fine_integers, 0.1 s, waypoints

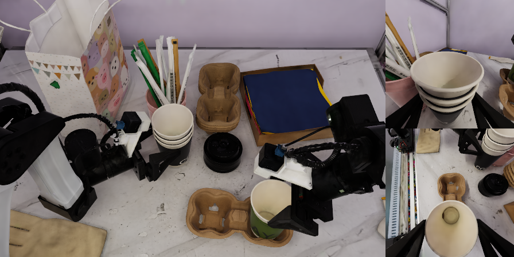R 185 -170 142, 7 62 -78, 98 -17 -4, 88. L 351 41 88, 53 -85 -7, -85 -53 2, 78. Camera -104 -30 722, 61 2 -79, 2 -100 -1
18454,-16952,14245,-19989,-16554,-6641,8776,35066,4056,8763,16762,-9118,15434,7755

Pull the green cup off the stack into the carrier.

19144,-16930,12852,-19961,-16711,-7035,8588,35148,4137,8864,16720,-9104,15486,7476
